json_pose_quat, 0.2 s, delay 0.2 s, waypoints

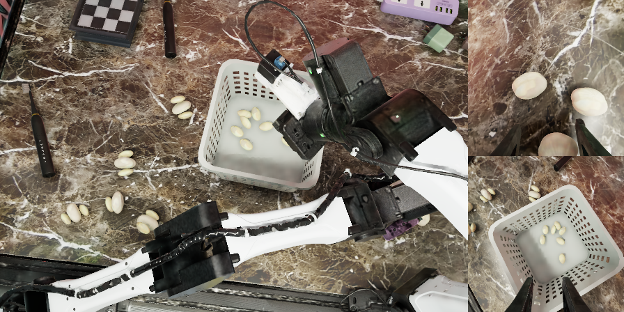R 281 -87 216, 38 42 -83, 74 -68 -1, 29. L 194 -305 32, 31 -50 -81, -86 -50 -2, 54. Camera -10 -7 883, 33 0 -94, -1 -100 -1
{"right": {"position": [0.281, -0.087, 0.216], "rotation": [0.123, -0.875, -0.383, -0.269], "gripper": 0.029}, "left": {"position": [0.194, -0.305, 0.032], "rotation": [0.147, 0.823, -0.475, 0.274], "gripper": 0.054}}

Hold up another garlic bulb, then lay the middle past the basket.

{"right": {"position": [0.281, -0.087, 0.215], "rotation": [0.124, -0.875, -0.385, -0.264]}, "left": {"position": [0.175, -0.258, 0.074], "rotation": [0.149, 0.846, -0.446, 0.251]}}
